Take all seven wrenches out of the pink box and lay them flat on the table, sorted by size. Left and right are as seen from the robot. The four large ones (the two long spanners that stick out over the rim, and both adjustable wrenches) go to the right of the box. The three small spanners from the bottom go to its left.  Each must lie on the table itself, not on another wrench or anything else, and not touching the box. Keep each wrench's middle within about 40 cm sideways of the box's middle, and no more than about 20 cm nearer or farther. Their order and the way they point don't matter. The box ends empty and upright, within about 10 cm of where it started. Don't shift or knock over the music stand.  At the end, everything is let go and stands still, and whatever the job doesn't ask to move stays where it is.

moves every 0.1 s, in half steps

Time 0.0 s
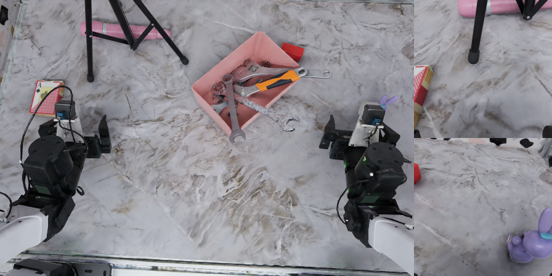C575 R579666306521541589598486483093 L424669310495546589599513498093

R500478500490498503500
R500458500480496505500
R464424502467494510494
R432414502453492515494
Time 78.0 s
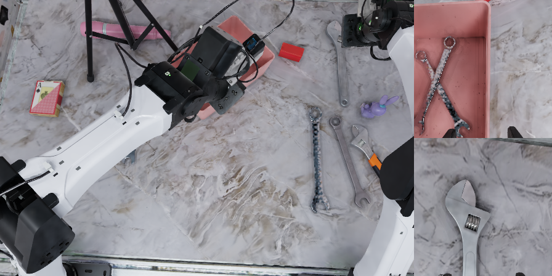C575 R585661358518585549598482495044 L510654323539580544564511424040

L514504497
L514504497
L512506497
L510504499
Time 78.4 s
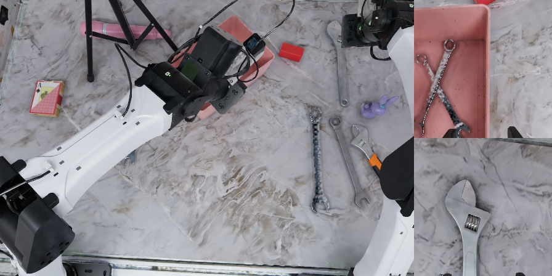C575 R585661358518585549598482495044 L510653323540580545564511424040

L506506498
L504506498
L504502498
hold
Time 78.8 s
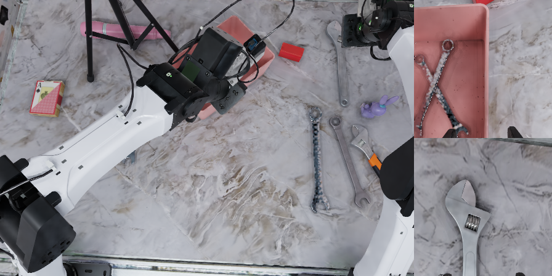C575 R585661358518585549598482495044 L511654323541580544564510424040

hold
L502496498
L502496500
L500496500
L500496500
hold
L500496500
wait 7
L500520502
L502544502500504500500
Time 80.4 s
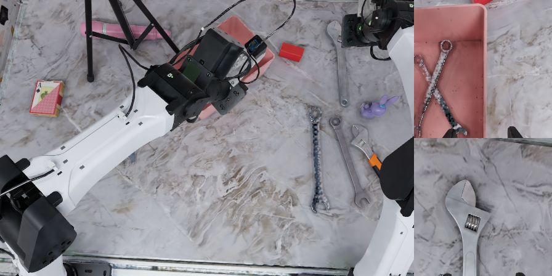C575 R585661358518585549598482495044 L511655323541580545563510423040

L500570502
L498590502
L498580506
L499562510
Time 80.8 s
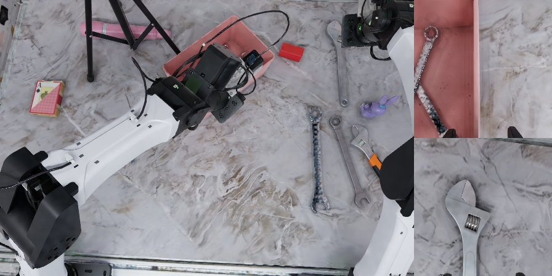C575 R585661358518585549598482495044 L511666322541581543562510422040

L501532510
L501514508
L498512506502500498460
L494514502500500500460
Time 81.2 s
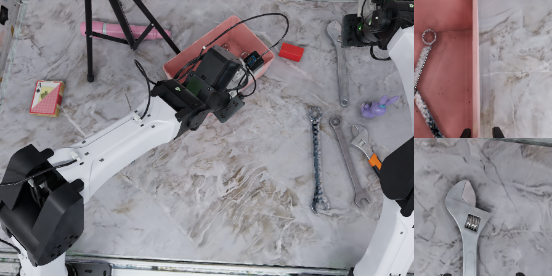C575 R585661358518585549598482495044 L512667323542579544562510422010

L492516501498500500483
L492516501
L494516498
L494516498
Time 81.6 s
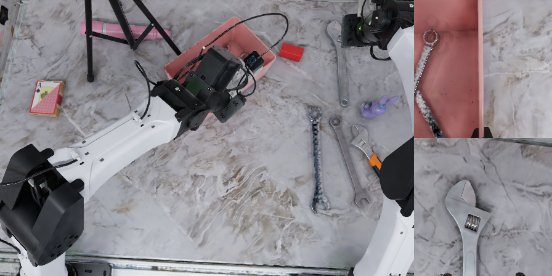C575 R585661358518585549598482495044 L512667323542579544562510422003

L494516498
L494516498
L494516498
L494516498
L494516498
L494516498
L503516488
L514516475
L528516464
L537516453
L546516443
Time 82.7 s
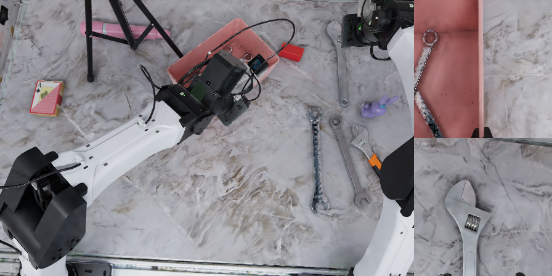C575 R585661358518585549598482495044 L515667320543578545562512422003

L548516437
L538516445494498502498
L527516456494496504498
L510516473496496504499
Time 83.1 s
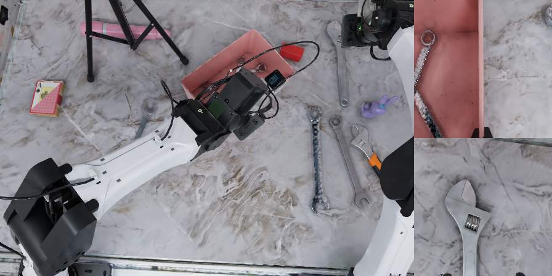C575 R585661358518585549598482495044 L523667313544578545561511421003

L501516484496496504499
L497516490496496504498
L495516490496498506499
L497516490496498506499
L497516490496498504499
L497516490496498504499
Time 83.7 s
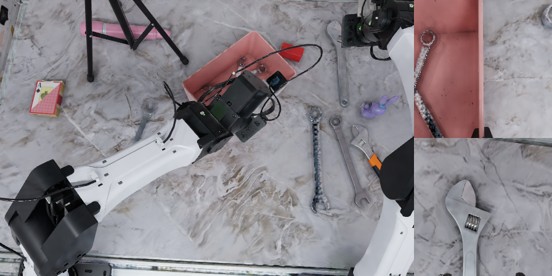C575 R585661358518585549598482495044 L523667312544578545562510422003

L495516490496500504499
L495516492496500504499
L495516492496500504499
L495514492496500504498
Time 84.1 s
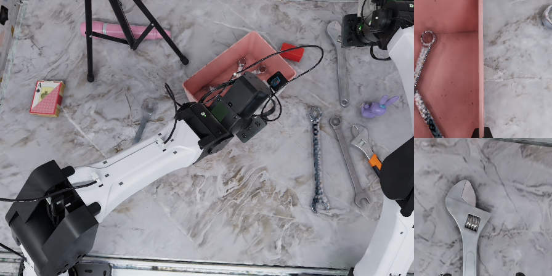C575 R585661358518585549598482495044 L523667312544578545562511422003

L496514494496500504538
L494514494496500504538
L496506498496500502525
L501482510
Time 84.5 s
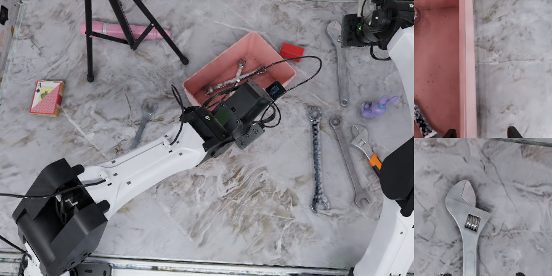C575 R585661358518585549598482495044 L521673309539583541561511421040

L507444516505498492500
L513422513507500491500
L517388519507500489500
L522360527509498487500
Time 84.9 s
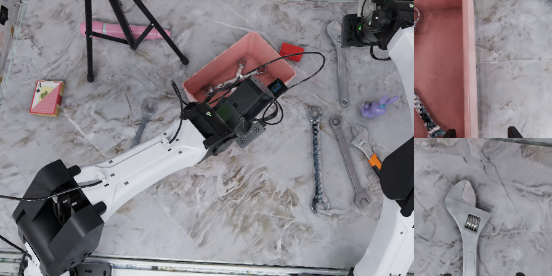C575 R585661358518585549598482495044 L522669310538583540561511421040

L526362552513504485500
L523380575517508483500
L521430599519516483500
L512478623521520485500
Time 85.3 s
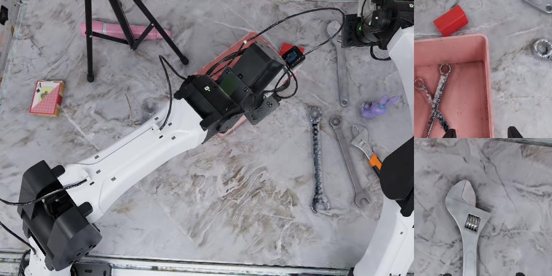C575 R585661358518585549598482495044 L527653319546577544558511420040

L511504632521522485500
L521494631527526480500
L529466606529524478500
L532442586528522476500
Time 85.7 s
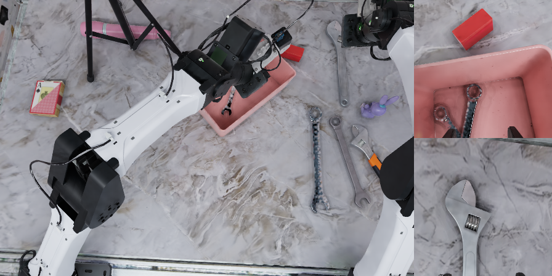C575 R585661358518585549598482495044 L527663336551574543552512416040

L528434554525516480500
L520436537521512483500
L512446525517506487500
L508450526515504487500
